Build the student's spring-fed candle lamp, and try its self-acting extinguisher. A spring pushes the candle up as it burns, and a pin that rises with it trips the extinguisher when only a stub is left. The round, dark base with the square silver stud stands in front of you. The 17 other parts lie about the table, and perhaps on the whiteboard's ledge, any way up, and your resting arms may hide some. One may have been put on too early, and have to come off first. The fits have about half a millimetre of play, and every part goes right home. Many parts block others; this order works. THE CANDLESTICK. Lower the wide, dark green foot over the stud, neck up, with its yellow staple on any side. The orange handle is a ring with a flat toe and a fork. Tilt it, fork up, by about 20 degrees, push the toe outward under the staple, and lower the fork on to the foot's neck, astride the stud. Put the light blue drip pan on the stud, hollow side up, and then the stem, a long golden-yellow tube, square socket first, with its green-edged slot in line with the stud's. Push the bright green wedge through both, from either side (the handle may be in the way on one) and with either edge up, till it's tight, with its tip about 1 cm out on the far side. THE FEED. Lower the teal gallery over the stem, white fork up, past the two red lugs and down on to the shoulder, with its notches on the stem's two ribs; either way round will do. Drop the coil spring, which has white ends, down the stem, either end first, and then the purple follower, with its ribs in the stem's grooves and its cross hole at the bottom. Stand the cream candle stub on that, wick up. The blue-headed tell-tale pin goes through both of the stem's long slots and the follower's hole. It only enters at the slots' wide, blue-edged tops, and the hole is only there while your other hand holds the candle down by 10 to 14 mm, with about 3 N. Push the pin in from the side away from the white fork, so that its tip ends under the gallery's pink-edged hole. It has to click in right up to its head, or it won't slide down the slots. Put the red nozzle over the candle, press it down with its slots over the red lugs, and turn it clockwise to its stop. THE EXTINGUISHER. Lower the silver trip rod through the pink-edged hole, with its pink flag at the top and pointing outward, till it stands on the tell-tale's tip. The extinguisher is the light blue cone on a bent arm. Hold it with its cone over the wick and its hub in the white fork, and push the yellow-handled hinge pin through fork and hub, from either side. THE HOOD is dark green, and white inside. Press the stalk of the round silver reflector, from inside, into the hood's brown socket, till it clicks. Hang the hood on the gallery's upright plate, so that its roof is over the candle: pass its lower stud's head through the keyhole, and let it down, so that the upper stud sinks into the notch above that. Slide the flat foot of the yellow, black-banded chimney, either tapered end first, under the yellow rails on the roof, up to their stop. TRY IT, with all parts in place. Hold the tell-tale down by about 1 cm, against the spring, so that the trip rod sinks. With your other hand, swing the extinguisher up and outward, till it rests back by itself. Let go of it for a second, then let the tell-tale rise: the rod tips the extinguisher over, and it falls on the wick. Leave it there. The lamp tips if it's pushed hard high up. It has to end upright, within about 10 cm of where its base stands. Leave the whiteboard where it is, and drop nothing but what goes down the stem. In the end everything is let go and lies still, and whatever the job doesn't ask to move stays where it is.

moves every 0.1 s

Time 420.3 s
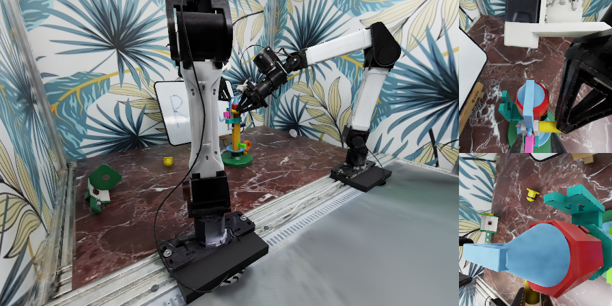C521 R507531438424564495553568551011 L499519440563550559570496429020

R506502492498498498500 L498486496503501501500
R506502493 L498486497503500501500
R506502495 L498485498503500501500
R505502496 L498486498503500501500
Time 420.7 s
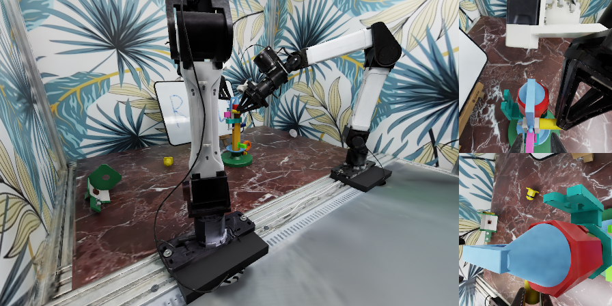C521 R508531438424565494553567551011 L499517439563550559570497429020

R504503496 L499491499
R503503497 L500498499
R502503497
R502503497 L500503501
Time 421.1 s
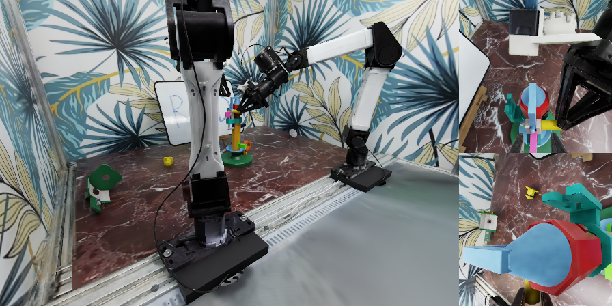C521 R508531438424565494553567551011 L499515439563549560570498428020

R502503497 L500502501
R502503497 L500502501
R502503497 L500502501
R501502498 L500502501
R501502498 L500502501
R501502498 L500502501
R501502498 L500502501
R501502498 L500502501
R501502498 L500502501
R501502499
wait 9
R499501500502500501500
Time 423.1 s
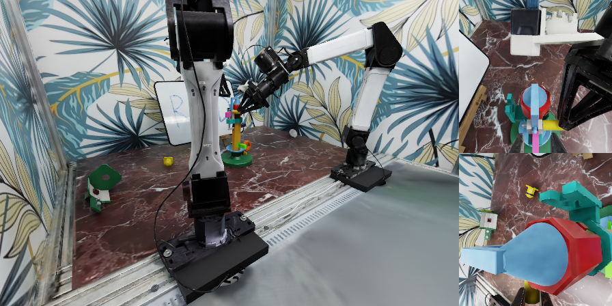C521 R508531438424565493553567551011 L499515439563550560570498428020

R499500501503500503500
R498500503503501503500
R497499504504501503500
R496499505503501502500
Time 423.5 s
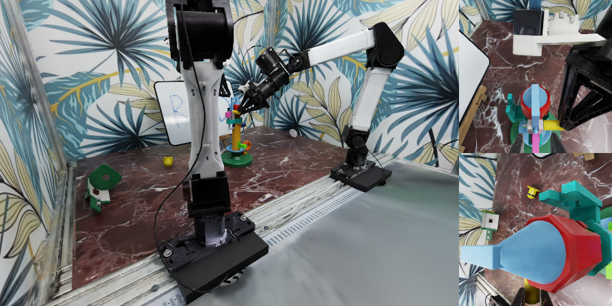C521 R508532437423563494552568551011 L499515439563550560570498428020

R496498505503501502500
R496498505503501502500
R496498505503501502500
R496498505503501502500
R496498505503501502500
R497498505503501501500
R497498505503501501500
R497498504503501501500
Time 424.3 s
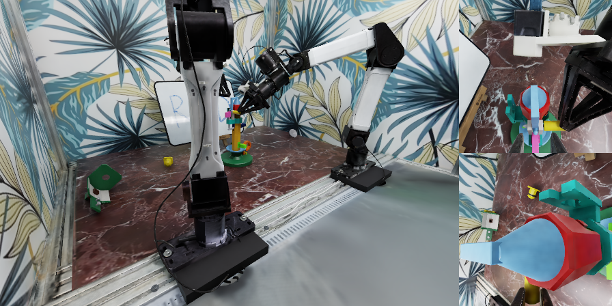C521 R508532437423563494552568552011 L499515439563549560570498428020

R497498504503502501500
R497498504502501501500
R497498504
R497498503
